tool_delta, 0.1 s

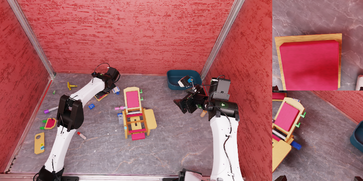R 224 568 431, -42 60 68, 76 -18 62, 72. L -204 803 653, -34 82 47, 73 -8 68, 88. Camera 872, 2 78 63, 100 -2 0

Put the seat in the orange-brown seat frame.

R500500500500500500501 L516503494507516495501
